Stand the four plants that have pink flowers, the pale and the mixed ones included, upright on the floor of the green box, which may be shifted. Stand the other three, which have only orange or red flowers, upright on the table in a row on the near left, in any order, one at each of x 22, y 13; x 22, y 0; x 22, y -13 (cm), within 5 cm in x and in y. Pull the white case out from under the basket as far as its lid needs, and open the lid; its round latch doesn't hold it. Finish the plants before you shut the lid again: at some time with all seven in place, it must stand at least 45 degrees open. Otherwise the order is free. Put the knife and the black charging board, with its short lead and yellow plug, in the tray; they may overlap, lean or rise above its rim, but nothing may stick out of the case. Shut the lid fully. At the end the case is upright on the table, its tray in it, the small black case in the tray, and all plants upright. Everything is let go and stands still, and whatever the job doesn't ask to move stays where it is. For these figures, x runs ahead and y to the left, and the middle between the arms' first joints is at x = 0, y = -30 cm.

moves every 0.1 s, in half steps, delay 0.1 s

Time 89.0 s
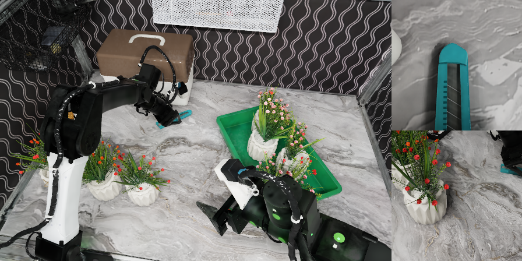C552 R507626310431540560566500575100 L478673402549582529552499415061

R545478487497506501500 L497510501
R539474491499506502500
R534466493502504505500
R527462494503504508500
R522456494505502509500
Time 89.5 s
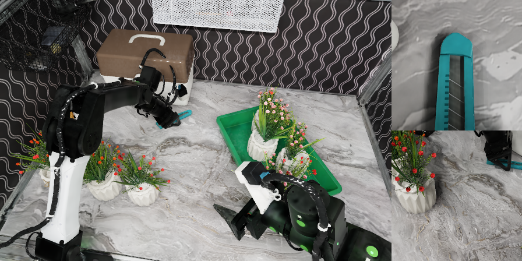C552 R516625308435541563570500572100 L477675402548583529553499415061

R513456495505500509500
R511456494505500509500
R511456494507500510500
R514454493507500510500
R515452496507500510500
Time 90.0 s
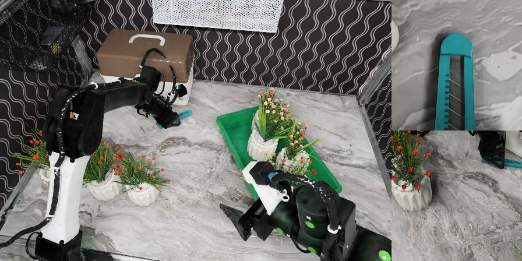C552 R519624307436542565571500571100 L477675402548583529553499415061

R511456496507500510500
R504460495507498510500
R502464495505498509500
R500464496505498509500
R500464496507498510500
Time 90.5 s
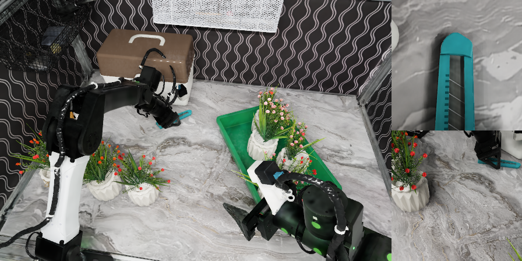C552 R520623307437541565572500570100 L477675402548583529553499415061

R499462497507498510500
R499466497507498510500
R498476499504498506500
R500490500
R499496502
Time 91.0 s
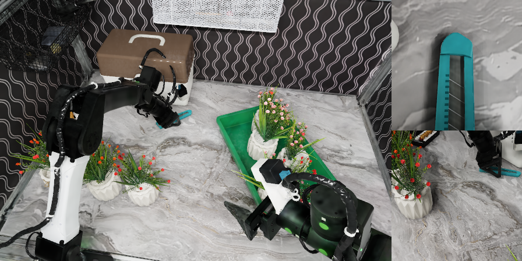C552 R520618307434537566571500571100 L477675402548583529553499415061

hold
hold
L500498500501500498460
L500498500500500500460
L502498501500500500460
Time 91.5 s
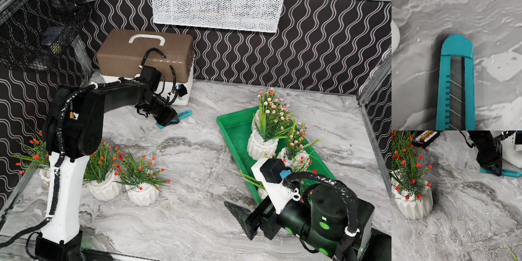C552 R520618307434537565571501571100 L477675402548583529553499415034

L500500500500500500475
L500500500500500500476
L500500500500500500476
L502492495
L504484491
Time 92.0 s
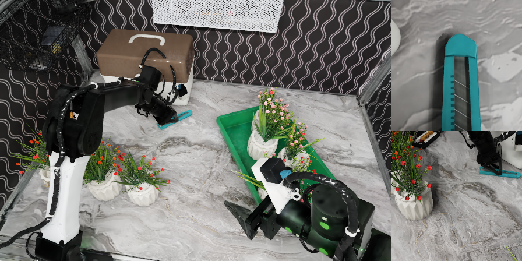C552 R520618307434537566571501571100 L477675402548583529553499415026

L506460481
L508438473
L513422462
L513412455501498503490
L515426437500496509490
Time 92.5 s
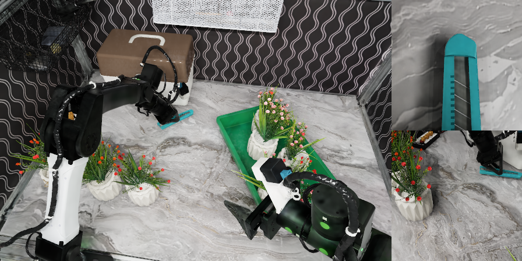C552 R520618307434537566571501571100 L479670399548583528553498415026

L511448420496492514490
L512474405491490520490
L510484404490488522490
L506488407492486523490
L503488409493484521490
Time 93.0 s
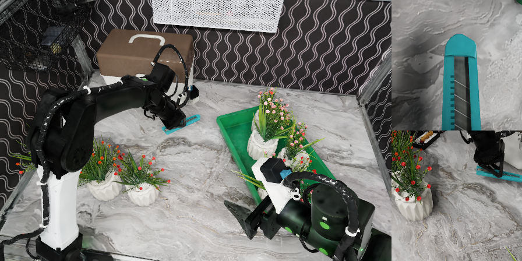C552 R520618307434537566571501571100 L485663385541587526554500416026

L502486411494480519490
L501484413493478516490
L501484413494476513490
L499484412493474510490
L499486412495472507490
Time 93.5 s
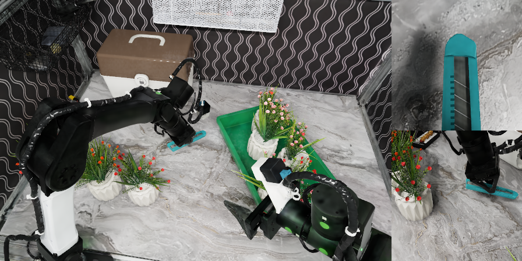C552 R520618307434537566571501571100 L491663367531592524559502419026

L503484414497470503490
L503484414502470496490
L506484417506468492490
L507482424515468487490
L515480432521468481490
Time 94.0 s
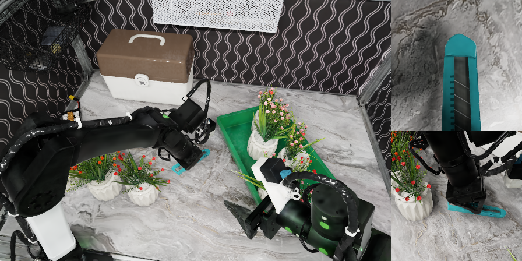C552 R520618307434537566571501571100 L495662348527593524568499427026

L516484439528470477490
L518486445530470476490
L514496469527472479490
L510504491523476482490
L501518512517480486490
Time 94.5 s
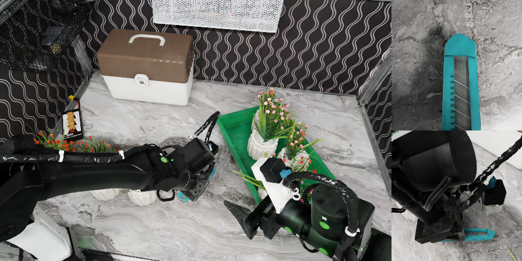C552 R520618307434537566571501571100 L499664331532588536575500433026

L496532520513484490490
L495536517511488494490
L496540514508492497490
L493534512507492499490
L493524512507494499490
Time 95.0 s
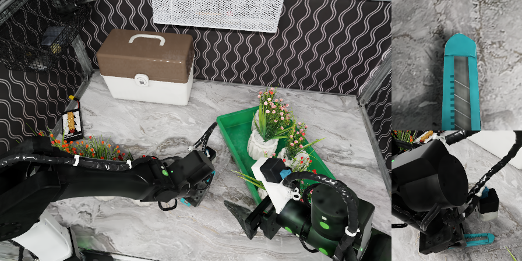C552 R520618307434537566571501571100 L500671332534585541578499438026

L493514510507494499490
L490508509507494499490
L488508508506494501529
L484508506505494502529
L484508506505496502523
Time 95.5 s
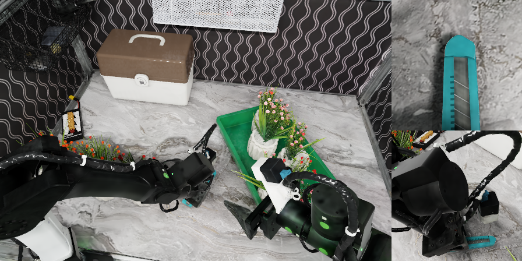C552 R520618307434537566571501571100 L501672332536583542579497438041

L482508505505496504500
L486508502505496504500
L492502503
L497490503
L497480501
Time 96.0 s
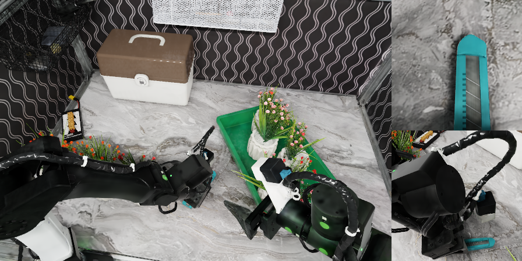C552 R520618307434537566571501571100 L499673333533583545580500440053

L500460500
L500438500
L504428502
L508430501
L501448498
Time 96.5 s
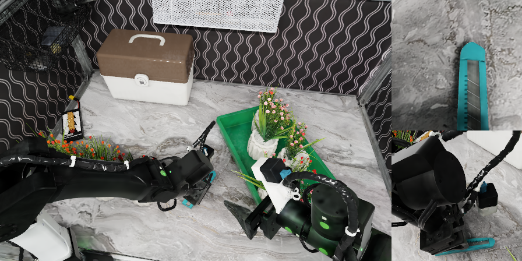C552 R520618307434537566571501571100 L499667333533583545580501440053

L497458497
L490446507497496503500
L491426520496492500500
L482420545496482500500
L470428559493474501500
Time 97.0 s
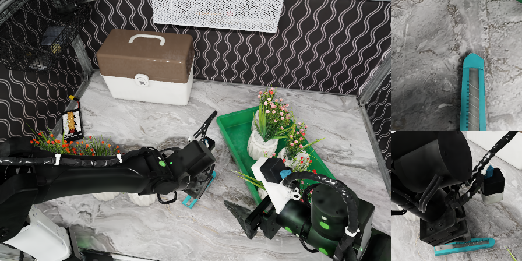C552 R520618307434537566571501571100 L499660336531583546582501442053

L459450563489468504539
L453470562486466507539
L450486563488468508521
L446494563489470506500
L442492562497472503500
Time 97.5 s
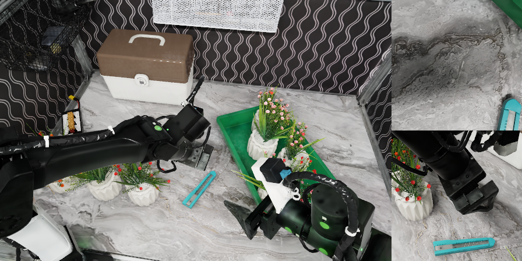C552 R520618307434537566571501571100 L492650351522584549592499461091

L447484562504476500500
L448476562512480497500
L449472565520482494500
L447466566528486491500
L442462562535490491500
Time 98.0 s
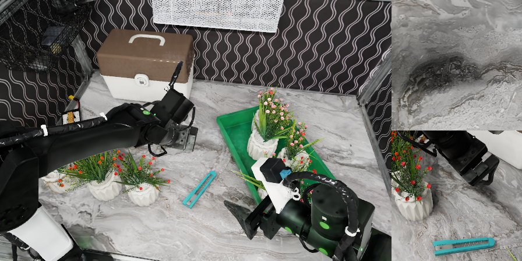C552 R520618307434537566571501571100 L481650364513582555597499477092

L441448564542494490500
L446436568549496489500
L447434571553496489500
L448436569555496489500
L449434571555494489500
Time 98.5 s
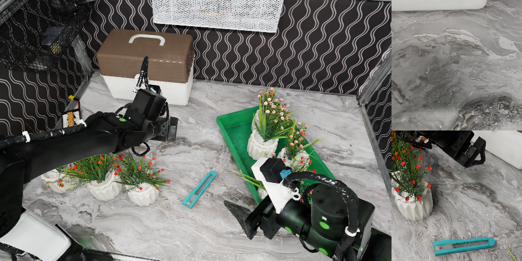C552 R520618307434537566571501571100 L466648374511569572599500485092

L450428574555492489500
L452422573557490490500
L458424566552490490500
L468434553545494492500
L475446546537494495500
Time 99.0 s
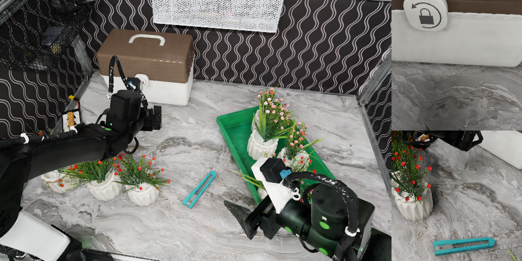C552 R520618307434537566571501571100 L455641385507546588600498494092

L480460539530494496500
L482470531525494498500
L482474527521496498500
L483476523518496499500
L488478521516498498500
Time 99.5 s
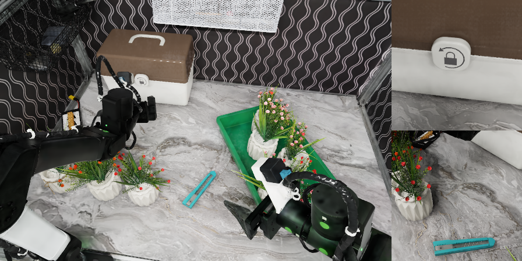C552 R520618307434537566571501571100 L450637391503533594600496499092

L490484517515498500500
L490486517513498499500
L488486517513496499500
L492486514511498500500
L496488509508500501500
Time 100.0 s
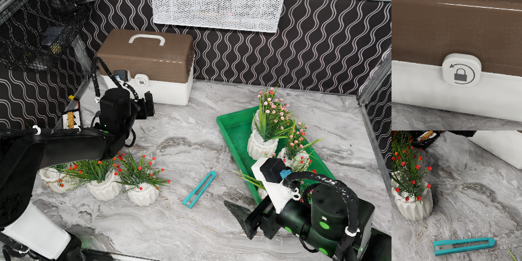C552 R520618307434537566571501571100 L448635394500526596600495502092

L498490505
L498494505
L498496504
L498496504
hold
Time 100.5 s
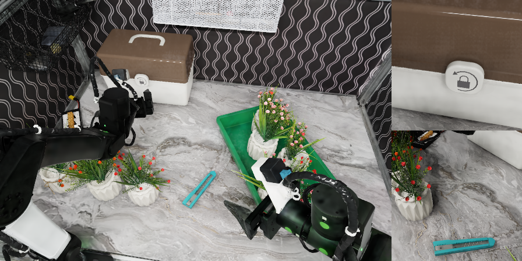C552 R520618307434537566571501571100 L447634395499524597600495502092

hold
L504502502
L504502502
hold
hold
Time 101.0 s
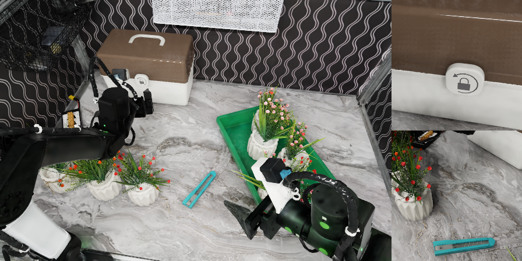C552 R520618307434537566571501571100 L447634395499523597600496502092

hold
hold
L500502509497502501500
L501506518496504500500
L503512543488510503500
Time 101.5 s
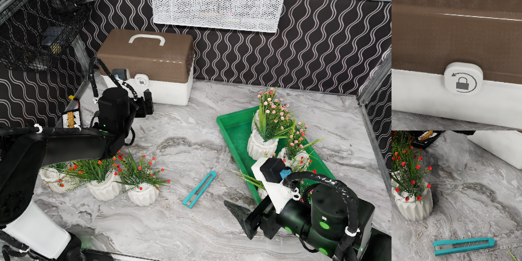C552 R520618307434537566571501571100 L447634395500524597600496501092

L508514567482516505500
L512514582480520506500
L516524582476524509500
L520534574477522507500
L522538569480518506500
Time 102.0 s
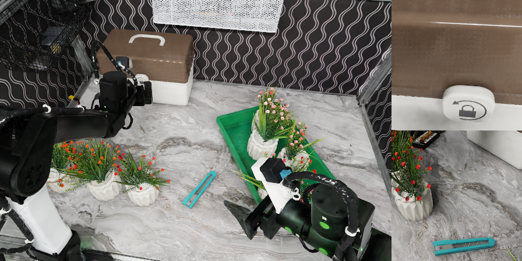C552 R520618307434537566571501571100 L446637410506532594600498494092

L520534555485512504500
L517526545490508502500
L511514533495504502500
L509504528
L506496520
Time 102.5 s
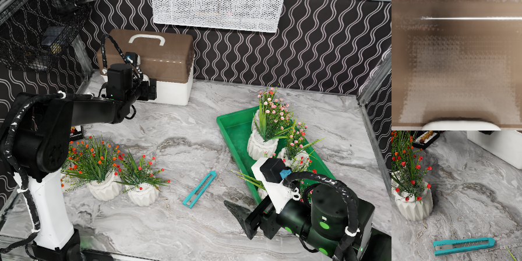C552 R520618307434537566571501571100 L449644420511539591599500488092

L504494515
L503494512500500500488
L502492514500500500488
L502492514500500500483
L500490515500498500490
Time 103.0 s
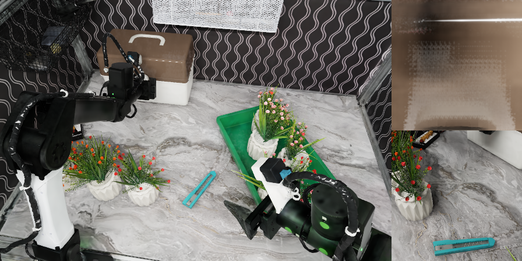C552 R520618307434537566571501571100 L450645421513540591599499486078

L498490514502498501460
L499490513502498501460
L499490513502498501460
L502488510503500499460
L502488510503500499460
